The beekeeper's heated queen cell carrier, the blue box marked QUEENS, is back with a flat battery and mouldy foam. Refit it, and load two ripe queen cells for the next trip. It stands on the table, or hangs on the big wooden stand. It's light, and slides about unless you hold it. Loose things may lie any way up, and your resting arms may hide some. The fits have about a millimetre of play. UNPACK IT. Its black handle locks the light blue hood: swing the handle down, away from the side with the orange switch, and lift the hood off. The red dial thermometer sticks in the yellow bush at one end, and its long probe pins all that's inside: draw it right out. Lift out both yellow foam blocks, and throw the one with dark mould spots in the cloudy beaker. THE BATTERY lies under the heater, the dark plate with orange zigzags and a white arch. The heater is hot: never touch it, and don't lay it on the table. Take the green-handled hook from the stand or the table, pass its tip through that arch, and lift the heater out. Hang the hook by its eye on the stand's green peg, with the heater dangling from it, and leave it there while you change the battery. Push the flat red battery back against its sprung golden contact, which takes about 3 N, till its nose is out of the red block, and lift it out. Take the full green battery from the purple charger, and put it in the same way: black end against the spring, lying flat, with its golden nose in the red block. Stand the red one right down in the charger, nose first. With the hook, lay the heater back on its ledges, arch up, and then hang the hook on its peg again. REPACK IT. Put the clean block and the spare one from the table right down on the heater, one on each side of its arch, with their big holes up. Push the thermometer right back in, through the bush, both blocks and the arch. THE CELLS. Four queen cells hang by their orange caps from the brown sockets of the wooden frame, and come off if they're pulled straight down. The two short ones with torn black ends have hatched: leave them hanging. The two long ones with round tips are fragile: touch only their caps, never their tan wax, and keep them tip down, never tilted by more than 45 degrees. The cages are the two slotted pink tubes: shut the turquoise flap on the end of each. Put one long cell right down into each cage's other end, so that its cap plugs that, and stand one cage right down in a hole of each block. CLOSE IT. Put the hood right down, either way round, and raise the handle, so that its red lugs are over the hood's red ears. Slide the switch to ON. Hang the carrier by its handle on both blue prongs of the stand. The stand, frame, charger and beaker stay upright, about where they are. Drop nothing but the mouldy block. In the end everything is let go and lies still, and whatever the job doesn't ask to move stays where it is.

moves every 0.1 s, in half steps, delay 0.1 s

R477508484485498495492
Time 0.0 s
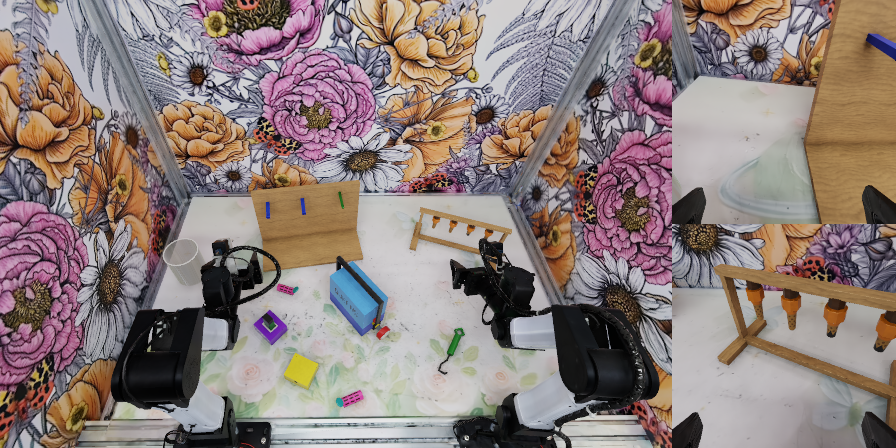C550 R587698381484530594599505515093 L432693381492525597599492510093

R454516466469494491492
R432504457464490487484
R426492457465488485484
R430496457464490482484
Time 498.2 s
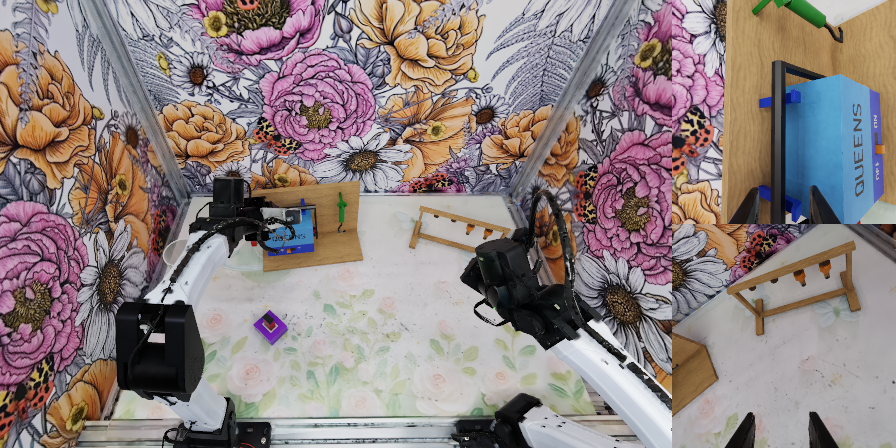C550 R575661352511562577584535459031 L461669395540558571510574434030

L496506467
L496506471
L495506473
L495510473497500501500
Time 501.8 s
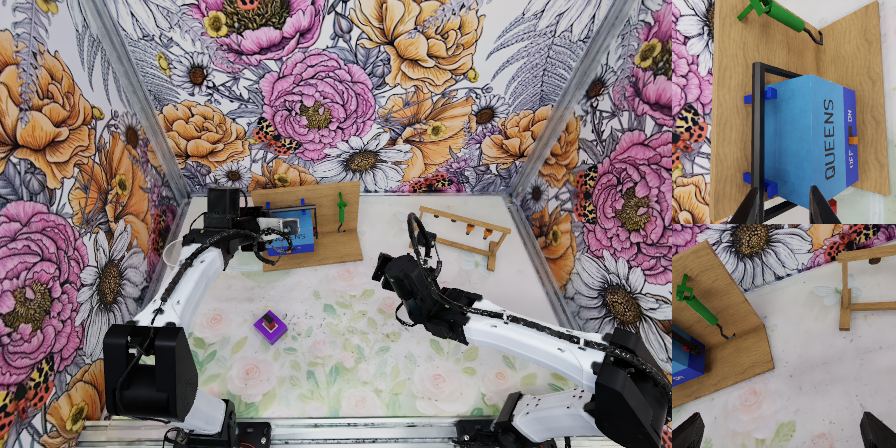C550 R534676366495547588595530489092 L460669387540559570510573433030

R441520520512490490500
R439512524515488492500
R431506526517488493500
R416514530518486491500
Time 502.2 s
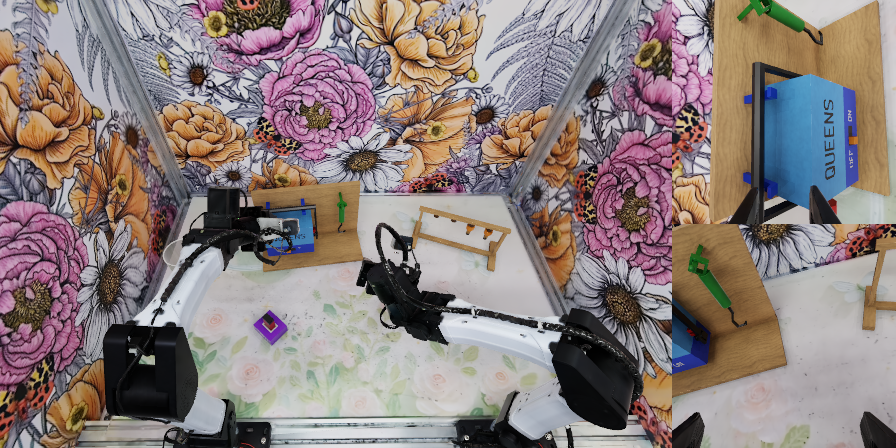C550 R525683368492545589597524497092 L460669387540559570510573433030

R433508523514490494500
R435504524514488494500
R431502526516488495500
R415512532515486492500
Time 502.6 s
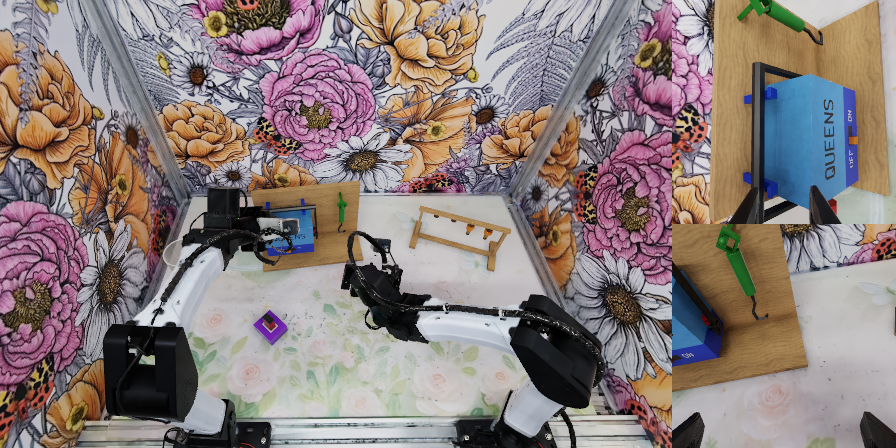C550 R516688371488542590598519504092 L460669387540559570510573433030

R434512521512488493500
R435514519513488491500
R429514521513486491500
R413522528513484491500
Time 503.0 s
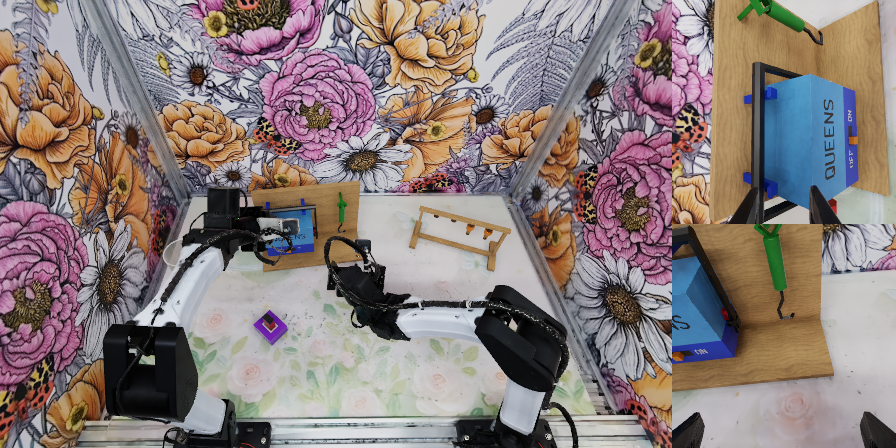C550 R506692375484540590598514511092 L460669387540559570510573433030

R433518518511486492500
R432518516511486492500
R426518519512484493500
R408526524513480491500
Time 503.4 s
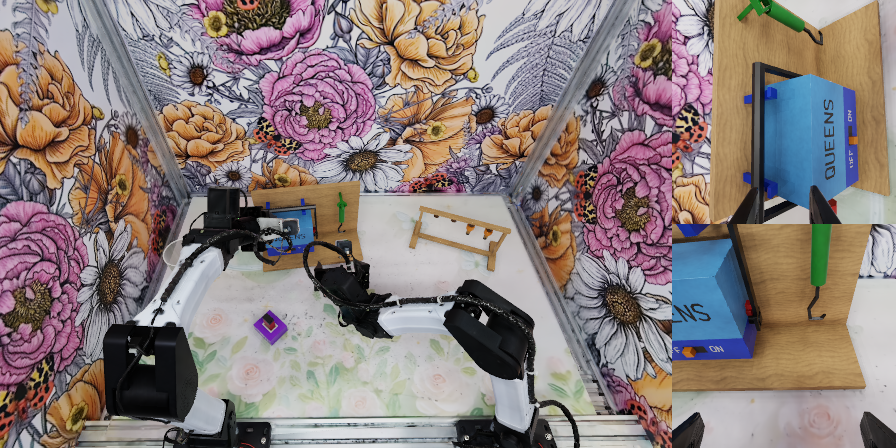C550 R497697378481537591598509517092 L460669387540559570510573433030

R429526514509484491500
R431528513509484491500
R431524513508484493500
R425524517507484495500
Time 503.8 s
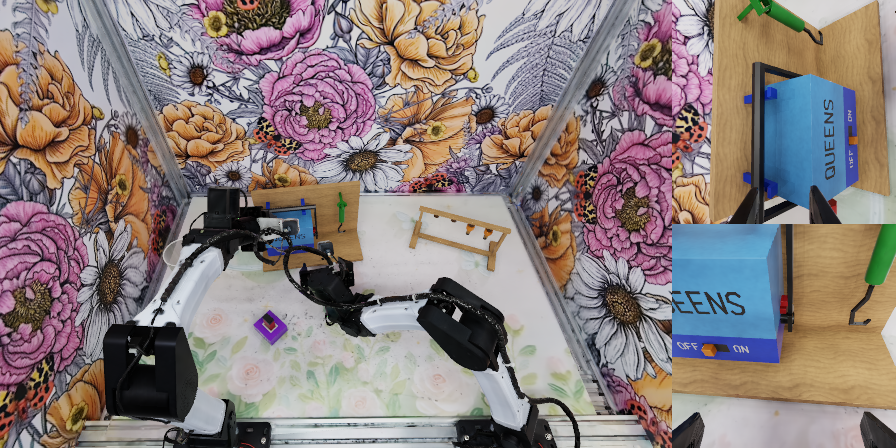C550 R487701382477535591597503523092 L460669387540559570510573433030

R434530512505486494500
R451524505504488496500
R462518508504490497500
R469514514504492500500
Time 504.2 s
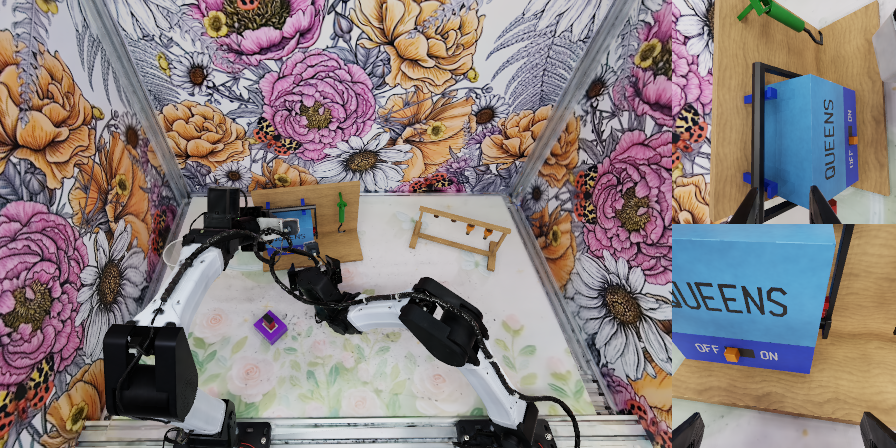C550 R480705384474534590596500528092 L460669387540559570510573433030

R469510518504494500500
R475512519
R478514518
R482514518
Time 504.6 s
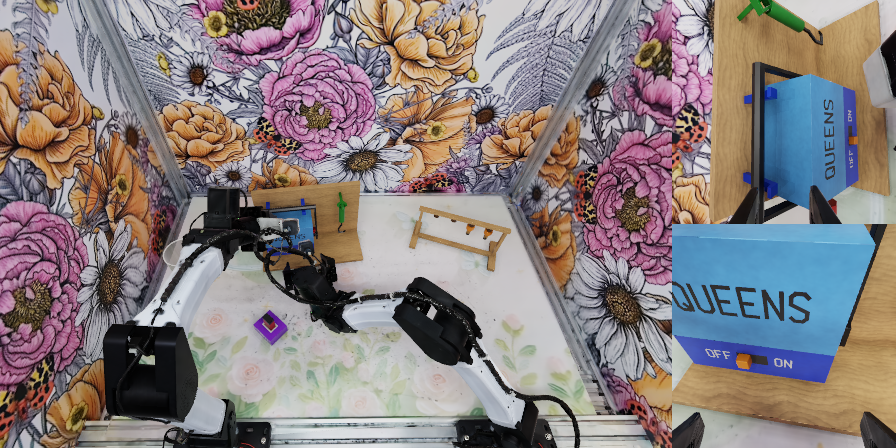C550 R476706386472532590595500530092 L460669387540559570510573433030

R484516519
R488518519503498499500
R491518513
R493518510
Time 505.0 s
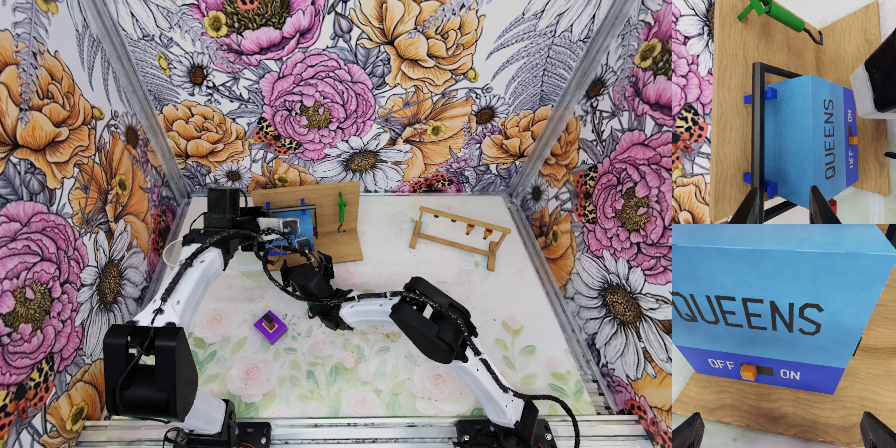C550 R474706388471531591595501530092 L460669387540559570510573433030

R492514507
R492510507
R492508507
R493510505
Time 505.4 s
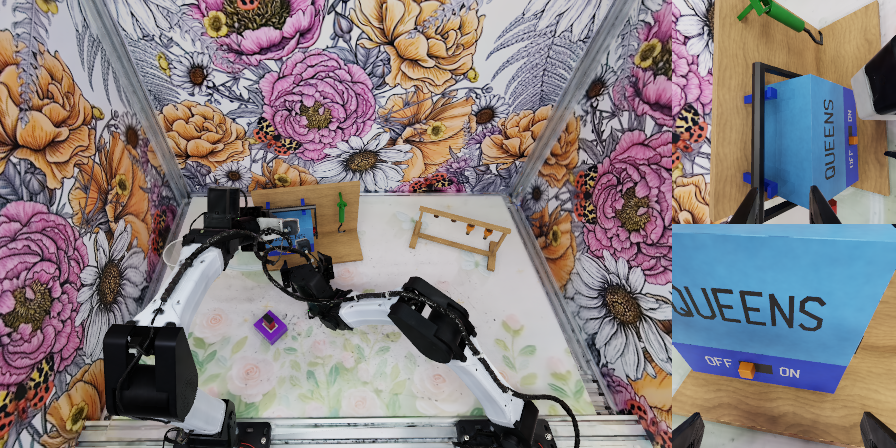C550 R474707388471531591595500530092 L460669387540559570510573433030

R496508504
R498506504
hold
hold
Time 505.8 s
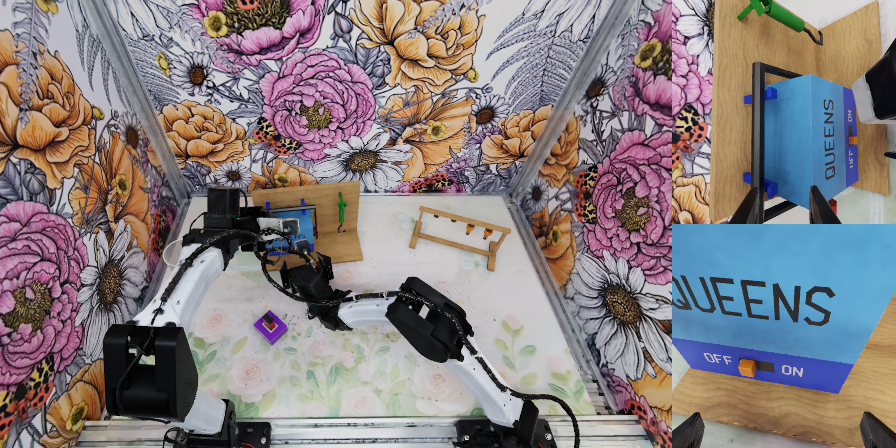C550 R474708389471531590595500531092 L460669387540559570510573433030

hold
hold
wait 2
R502506514499504497500
R504510529501506498500
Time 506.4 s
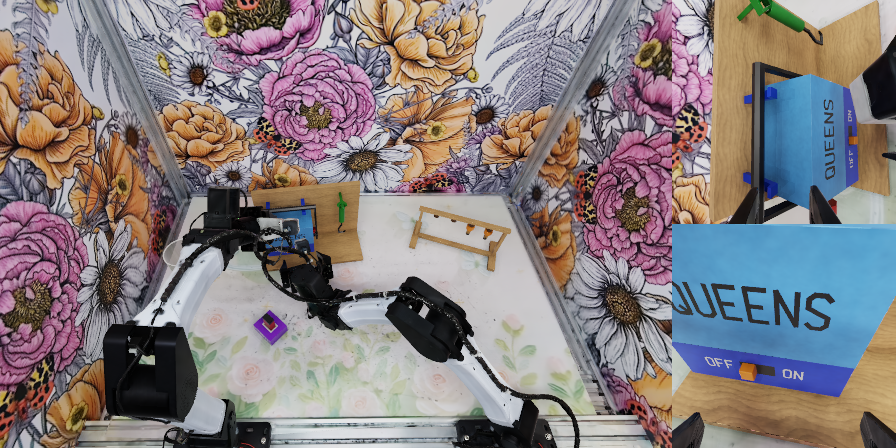C550 R473708389471530591595500531092 L460669387540559570510573433030

R506512528499506497500
R509516527499506497500
R506514525499506497500
R501510521
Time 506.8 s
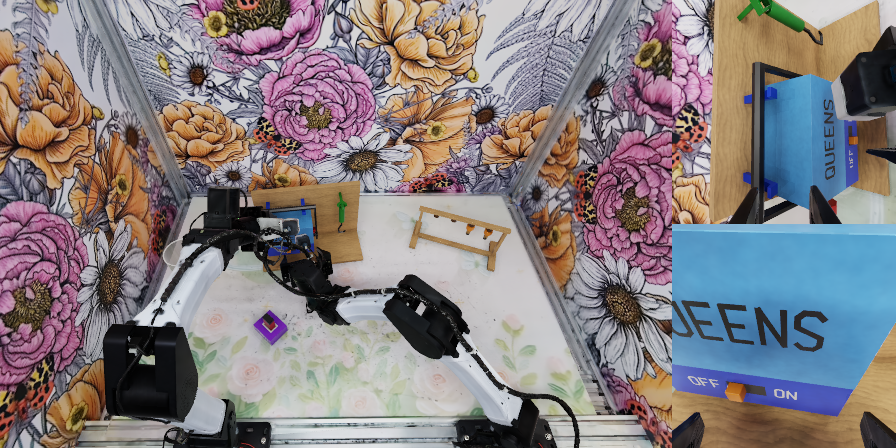C550 R473708394472529592596501529092 L460669387540559570510573433030

R503510513
R505510503496502494500
R504510500496502494500
R505510498496502494500
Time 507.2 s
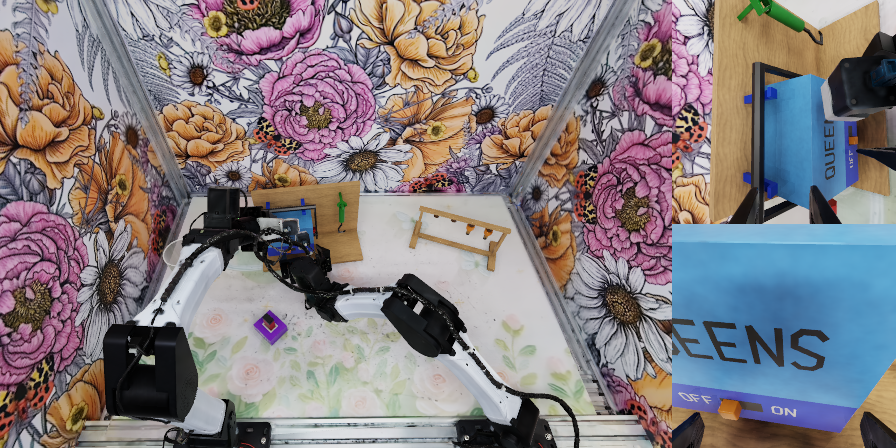C550 R473708396473528592596502528092 L460669387540559570510573433030

R503512504496500494500
R503516508496500494500
R501514507
R501512512
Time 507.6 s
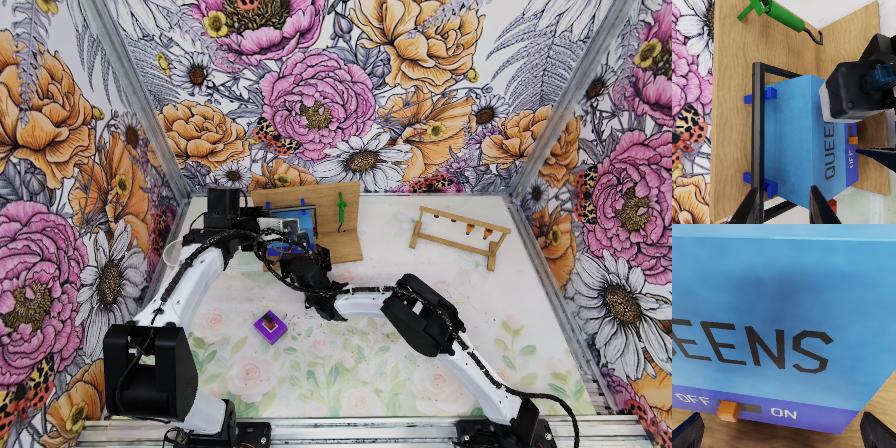C550 R473709397473529592596501528092 L460669387540559570510573433030

R498510513
R497508510
R500508504
R503510499
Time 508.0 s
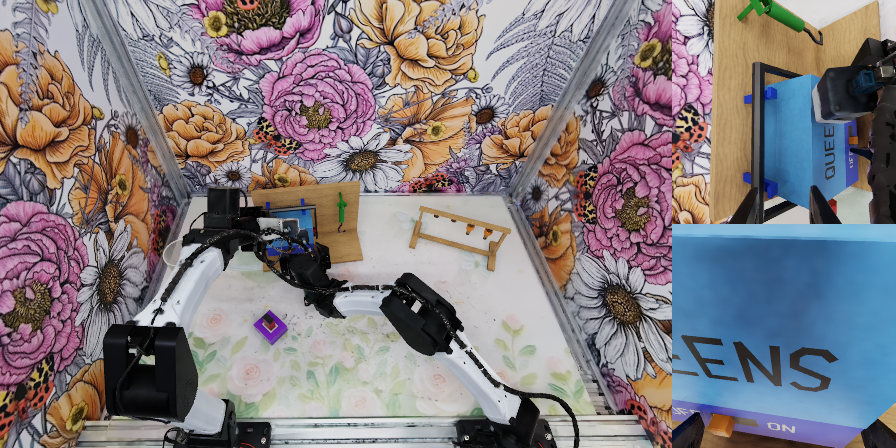C550 R472709399474529592596501527092 L460669387540559570510573433030

R501510498
R501508498
R501510498499500497495
R501508498499500497495
R501506498498500499494
R501502498500500500494
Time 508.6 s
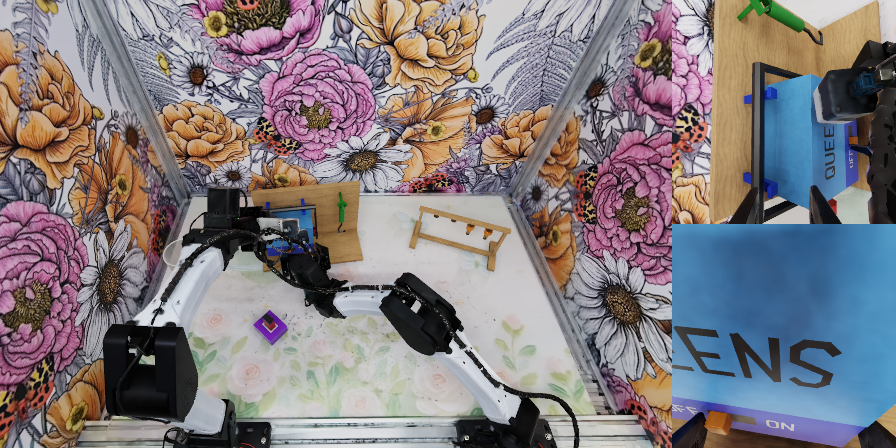C550 R472710399474530592596500528087 L460669387540559570510573433030

R500500500500500500494
R500500500500500500494
R500498500500502500494
R500498500500502500494
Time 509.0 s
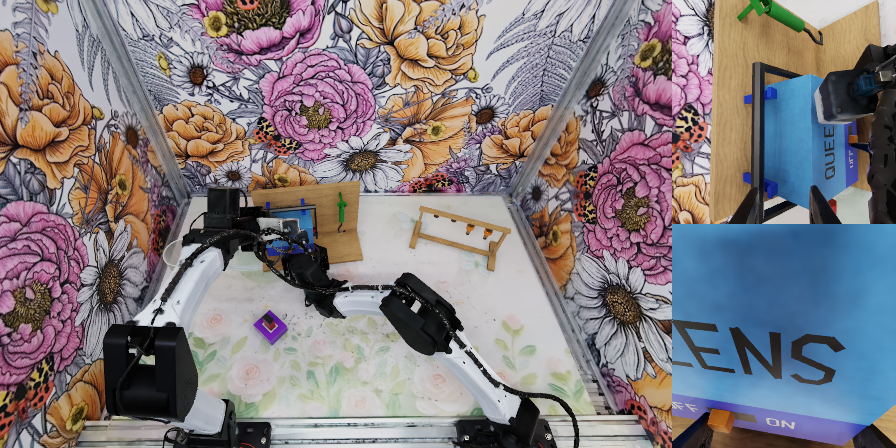C550 R472710399474530592596499528079 L460669387540559570510573433030

R501498498502502501494
R498498499502500501494
R496498498501500503494
R496498498501498503494
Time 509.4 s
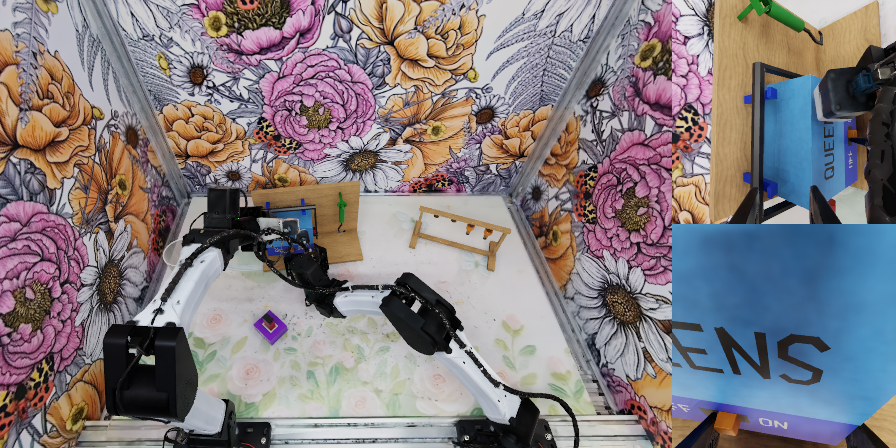C550 R473710399475530592596499526071 L460669387540559570510573433030

R496498498501498503494
R496498500499498502494
R496498498499498502495
R498498499499498502495
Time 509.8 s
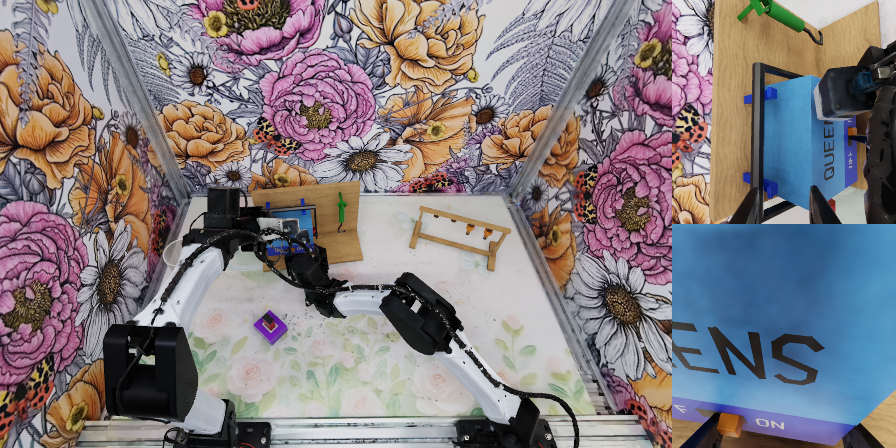C550 R473710399476530592597499526069 L460669387540559570510573433030

R502498501501498503507
R504498500
R503498499
hold
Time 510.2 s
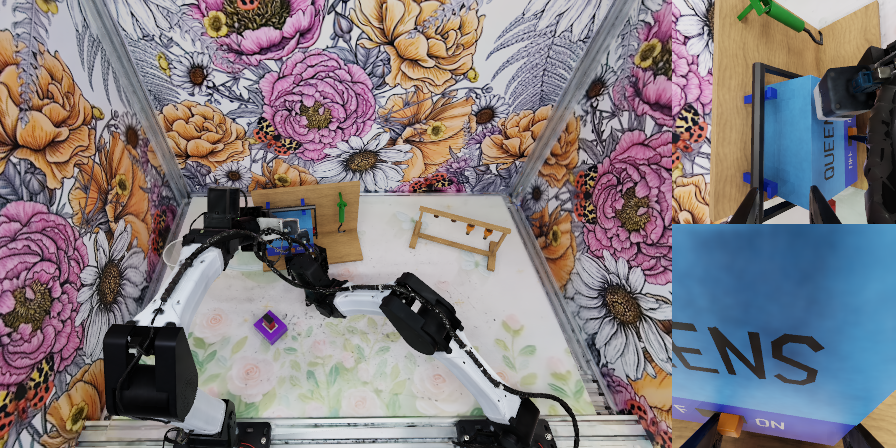C550 R473710399475530592596499526069 L460669387540559570510573433030

R502498496
R502498496
R502498496
R502498496
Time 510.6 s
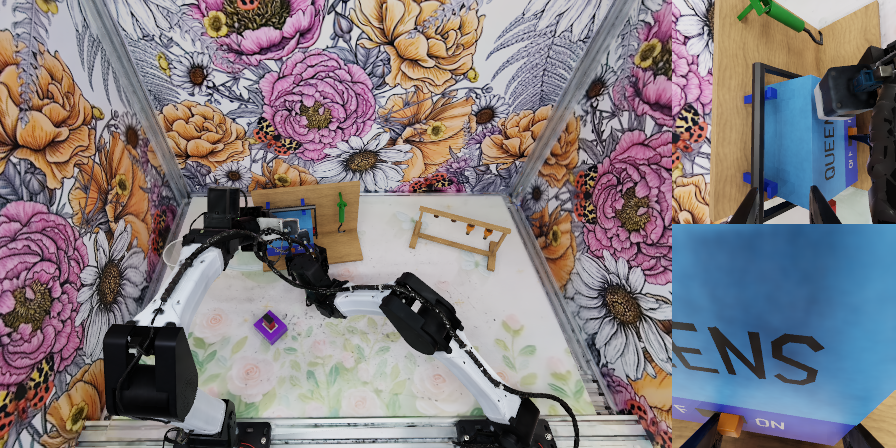C550 R473710399475529592596499527069 L460669387540559570510573433030

hold
hold
hold
hold
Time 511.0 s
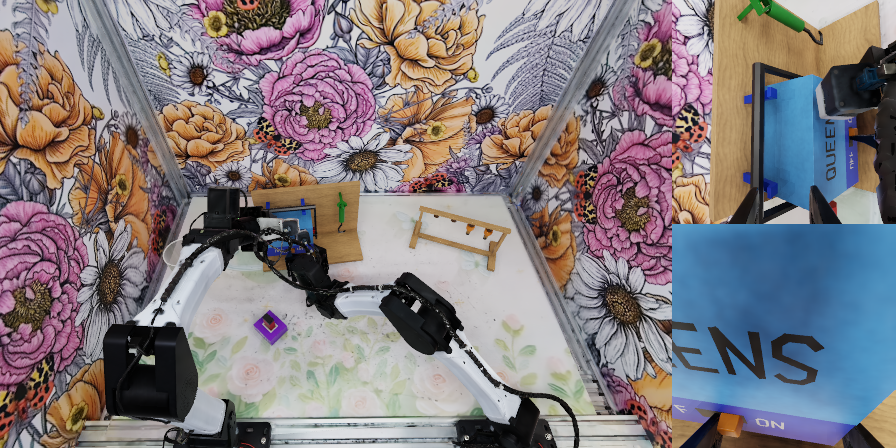C550 R473710399474529592596499527069 L460669387540559570510573433030

hold
hold
hold
hold
R502500501498502499515
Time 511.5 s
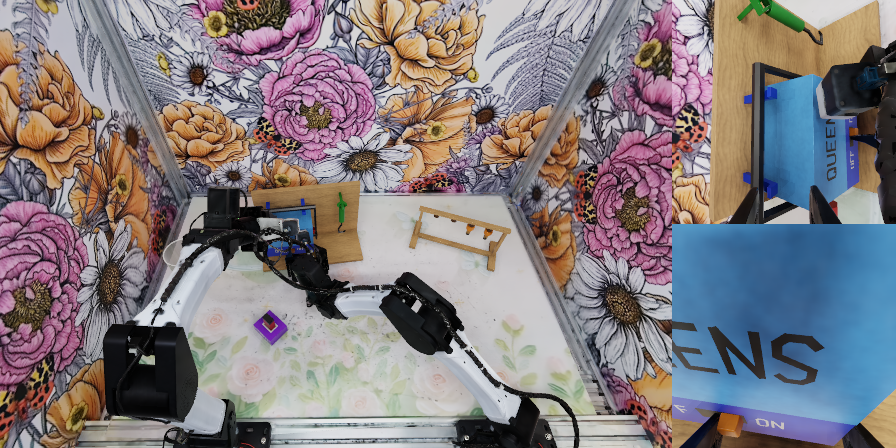C550 R473710399474529592596499528069 L460669387540559570510573433030

R502500501498502499515
R501496503500502500510
R500490504
R500486504
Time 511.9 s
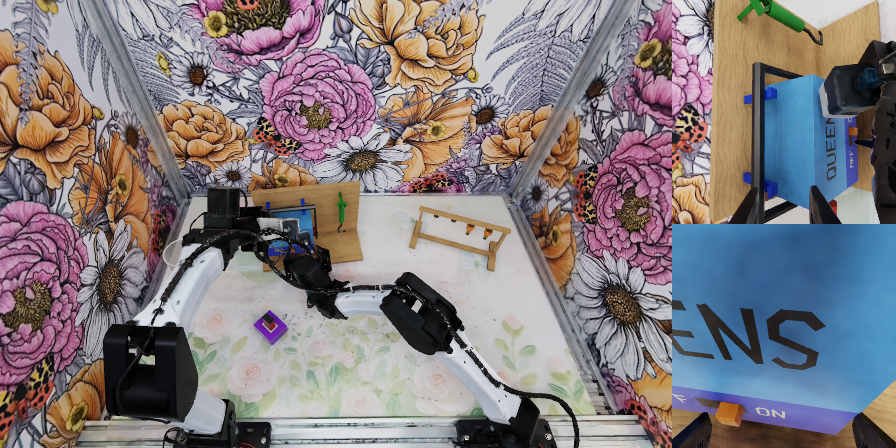C550 R474712398474532591596500528083 L460669387540559570510573433030

R498486504
R502482487504502500510
R502478474506502501510
R508474466505502503505
R502470470506502505500
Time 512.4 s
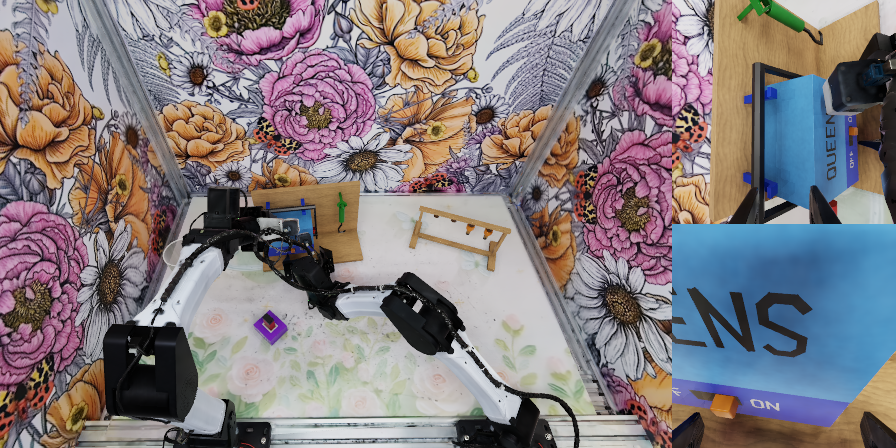C550 R475713397475533591596499527092 L460669387540559570510573433030

R497468474506502505500
R499472479506502505500
R503478479
R503482479
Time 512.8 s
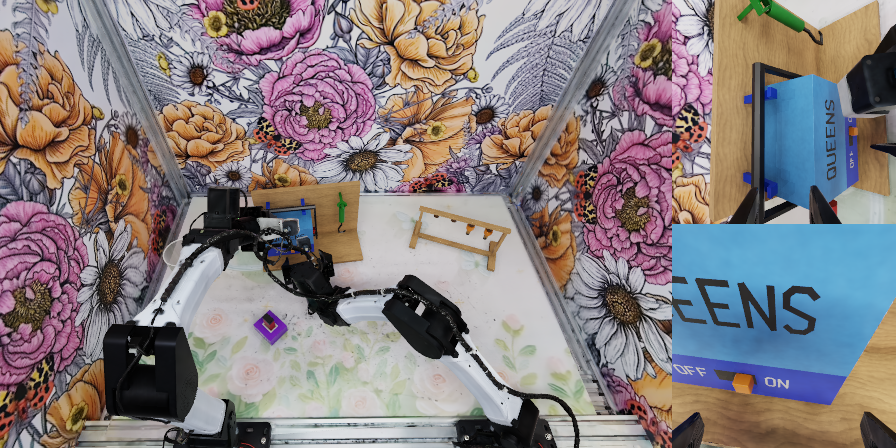C550 R475711393474532591596499527092 L460669387540559570510573433030

R502480479503500504500
R501480480
R500480482
R499480488
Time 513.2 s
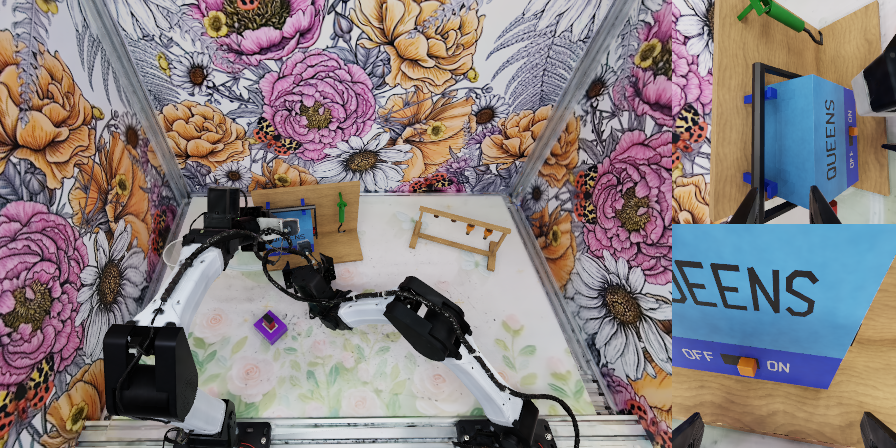C550 R475710390474532591596498528092 L460669387540559570510573433030

R499482493
R498484495
R500484496
R500484496
R500484496
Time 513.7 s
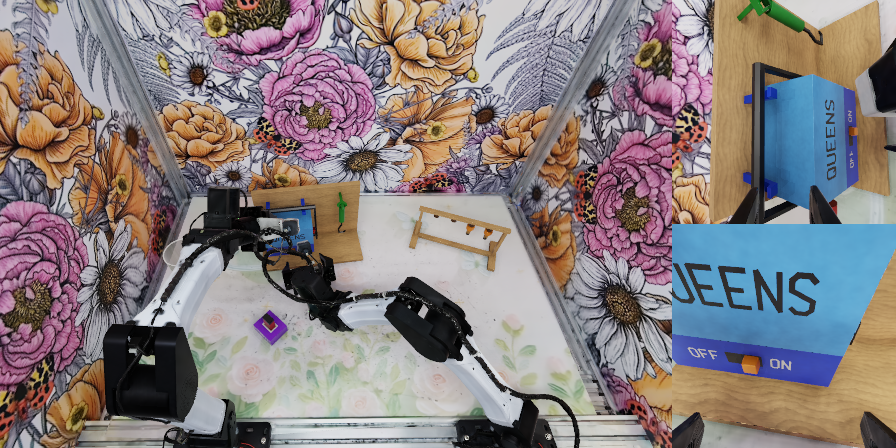C550 R475710389474532591596498528092 L460669387540559570510573433030

R499486497
R499490497
R500496500
hold
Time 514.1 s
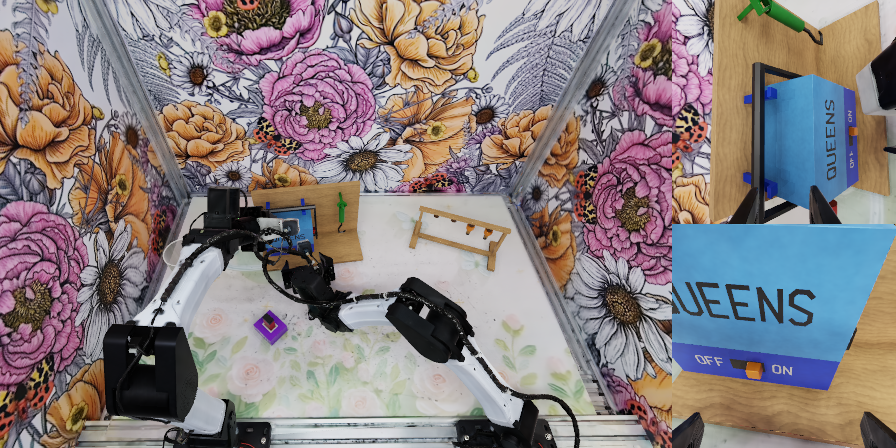C550 R475708389474530592596500528092 L460669387540559570510573433030

hold
hold
hold
hold
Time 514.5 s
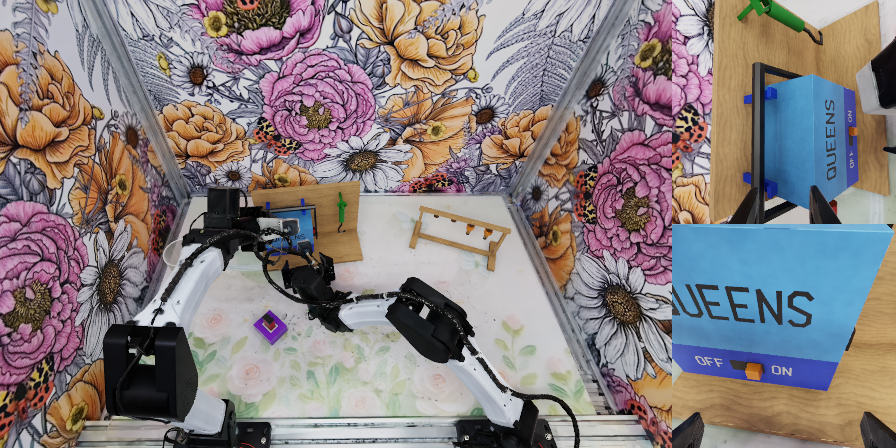C550 R475708389474530592596500527092 L460669387540559570510573433030

hold
hold
hold
hold
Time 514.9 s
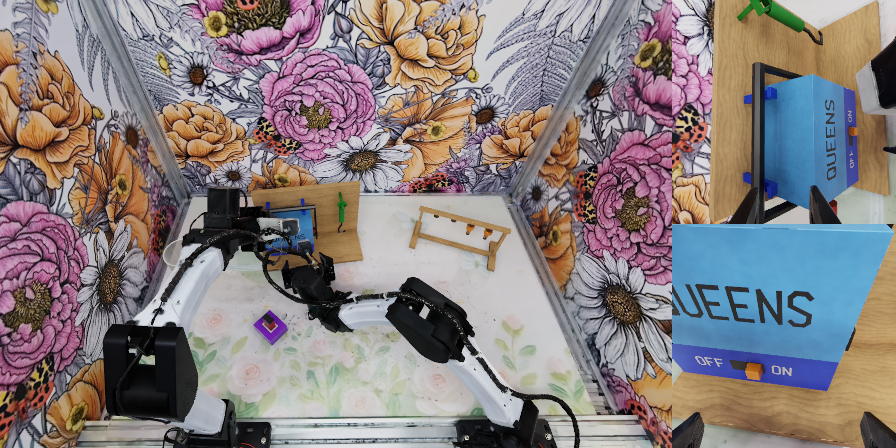C550 R475708389474530592596500527092 L460669387540559570510573433030

hold
hold
hold
hold
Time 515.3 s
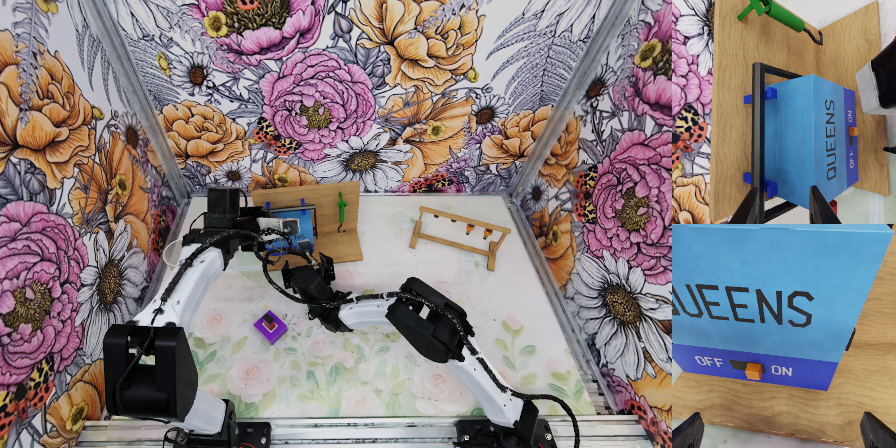C550 R475708389474530592596500527092 L460669387540559570510573433030

done
